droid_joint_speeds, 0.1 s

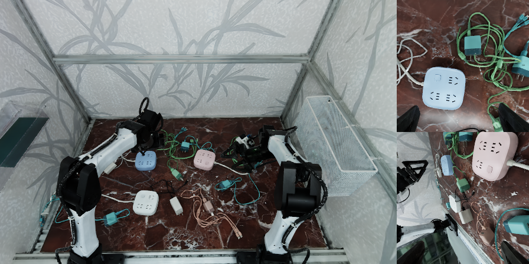R joints -5 105 78 -66 -57 0, 341 -197 166, 5 84 -54, -9 -53 -84, 93. L joints -24 115 99 -52 -15 -32, 447 150 138, 43 9 -90, 18 -98 -1, 93. Camera -113 -64 902, 64 -1 -77, -1 -100 0

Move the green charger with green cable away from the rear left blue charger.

done
